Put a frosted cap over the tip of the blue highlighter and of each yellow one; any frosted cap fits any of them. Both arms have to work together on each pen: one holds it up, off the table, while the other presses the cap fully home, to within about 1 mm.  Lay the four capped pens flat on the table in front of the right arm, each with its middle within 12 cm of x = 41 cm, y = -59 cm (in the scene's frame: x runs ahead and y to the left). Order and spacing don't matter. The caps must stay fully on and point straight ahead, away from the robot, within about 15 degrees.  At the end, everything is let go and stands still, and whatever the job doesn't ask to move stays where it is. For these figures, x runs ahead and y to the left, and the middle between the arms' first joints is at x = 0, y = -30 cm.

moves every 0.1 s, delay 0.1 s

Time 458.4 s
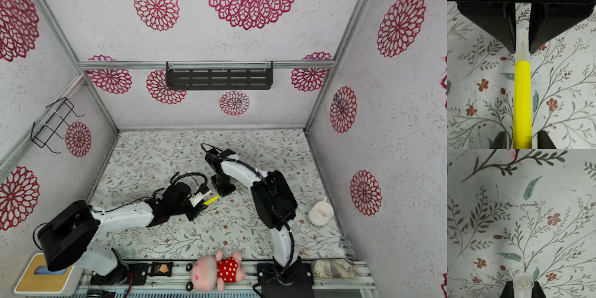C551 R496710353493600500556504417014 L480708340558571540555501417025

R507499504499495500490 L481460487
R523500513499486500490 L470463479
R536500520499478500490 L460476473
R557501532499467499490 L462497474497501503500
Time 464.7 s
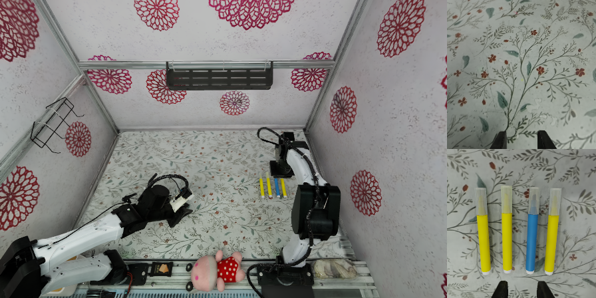C551 R559697368497598520600503502025 L466696330560570539554501416025

done
